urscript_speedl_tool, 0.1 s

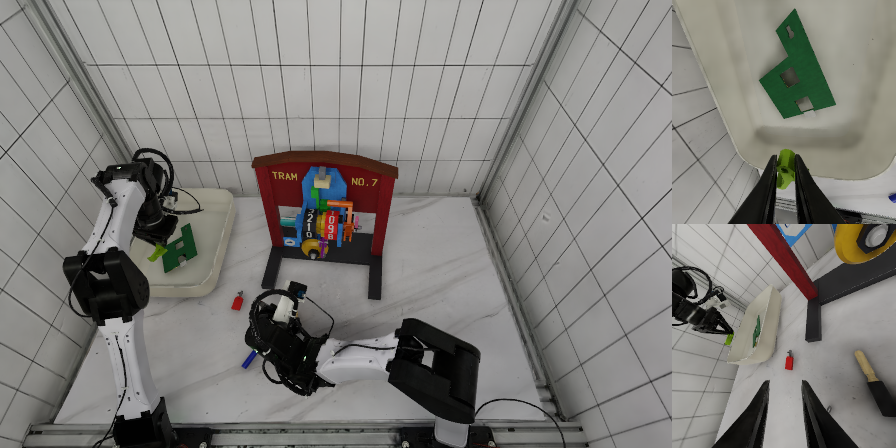R -164 751 381, -42 38 83, 74 67 7, 31. L -467 743 562, -18 98 3, 98 18 -11, 17. Camera 880, 0 76 64, 100 0 0

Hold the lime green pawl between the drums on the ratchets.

speedl(in_tool([0.000, 0.000, 0.000, -0.02, -0.03, -0.01]), a=5) # right
rq_move(171) # right
speedl(in_tool([-0.025, 0.134, -0.046, -0.37, 0.10, -0.23]), a=5) # left
rq_move(255) # left
